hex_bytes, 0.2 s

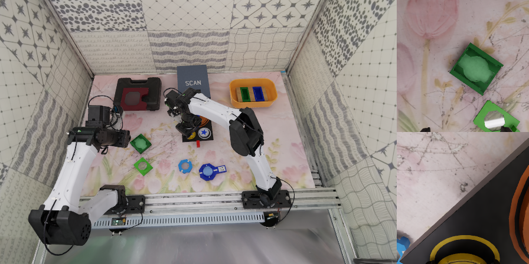R -37 845 471, 1 100 -1, 65 0 76, 40. L -308 764 406, 7 88 46, 99 0 -16, 55. Camera 941, 0 87 49, 100 0 0

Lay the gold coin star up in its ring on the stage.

7FC7FE7FB8008008009ED800800800800800800615
